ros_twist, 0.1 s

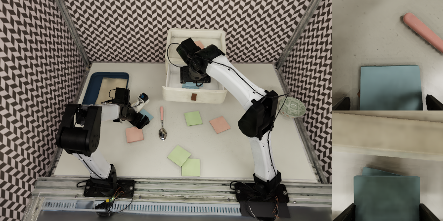R 421 -39 206, 49 -1 -87, 1 -100 2, 75. L 340 210 19, 41 -37 -83, -66 -76 1, 93. Camera -198 47 859, 57 4 -82, 3 -100 -2

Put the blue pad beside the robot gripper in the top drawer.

right_twist: {linear: {x: 0.000, y: -0.001, z: -0.017}, angular: {x: 0.01, y: 0.05, z: -0.01}}
right_gripper: {position: 0.034}
left_twist: {linear: {x: -0.004, y: -0.001, z: 0.001}, angular: {x: 0.00, y: 0.00, z: 0.00}}
left_gripper: {position: 0.093}
